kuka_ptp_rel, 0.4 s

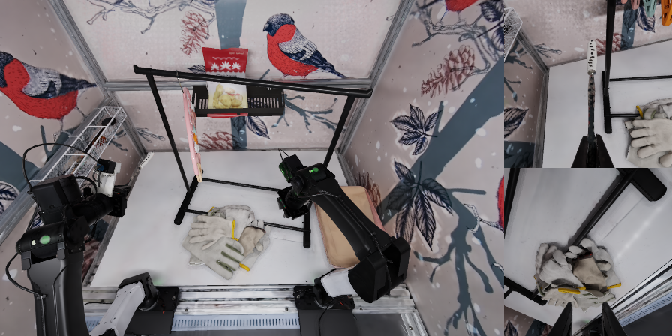R joints 25 80 79 -77 -7 88, 234 -172 208, 11 21 -97, -88 -43 -19, 29. L joints 17 47 74 -61 19 22, 228 318 363, 85 -7 -53, -17 -97 -14, 7. Camera -128 -58 873, 65 0 -76, -1 -100 -1

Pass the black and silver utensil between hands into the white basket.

R: PTP_REL {A1 -0.05, A2 -0.05, A3 -0.03, A4 0.10, A5 -0.14, A6 -0.20}
R: GRIP(29.6)
L: PTP_REL {A1 31.02, A2 12.61, A3 17.36, A4 -9.50, A5 13.92, A6 14.16}
L: GRIP(0.0)
